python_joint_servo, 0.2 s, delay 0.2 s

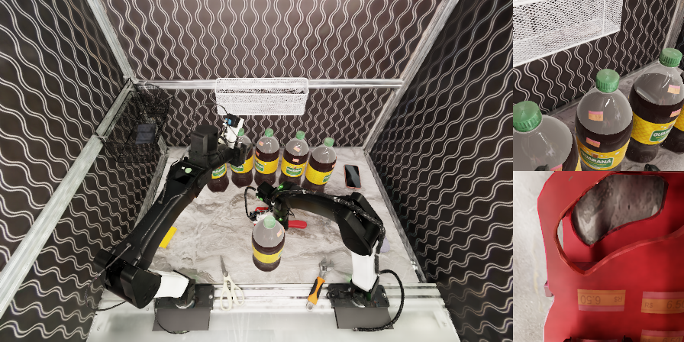R joints 48 113 83 -60 1 -37, 246 -36 55, -1 -1 -100, 100 -9 -1, 29. L joints -24 79 84 -23 10 3, 389 99 391, 78 -53 -32, -56 -83 0, 56. Camera -124 57 884, 62 -1 -78, -1 -100 0
right.servo_j([0.843, 1.980, 1.453, -1.055, 0.010, -0.649])
right.gripper.move(0.029)
left.servo_j([-0.418, 1.374, 1.463, -0.400, 0.171, 0.047])
left.gripper.move(0.056)

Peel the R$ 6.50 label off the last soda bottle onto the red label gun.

right.servo_j([0.842, 1.982, 1.460, -1.047, 0.007, -0.642])
right.gripper.move(0.028)
